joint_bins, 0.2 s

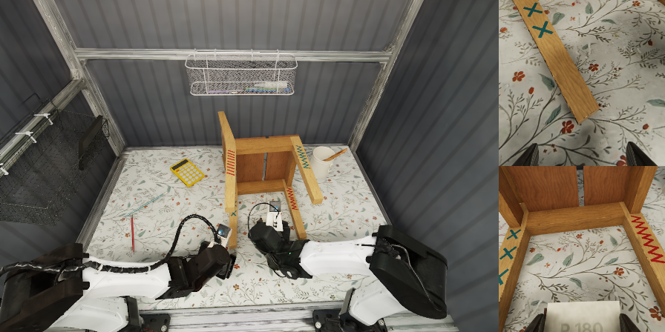R joints 57 85 32 11 48 37, 282 -94 102, 89 1 -46, -1 -100 -4, 54. L joints -65 78 25 6 -28 -27, 201 55 56, 68 -35 -65, -46 -89 0, 66. Camera -121 -5 805, 68 -3 -73, -2 -100 2

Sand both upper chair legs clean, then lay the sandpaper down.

124 120 139 114 125 123 136 126 137 136 123 121 117 199
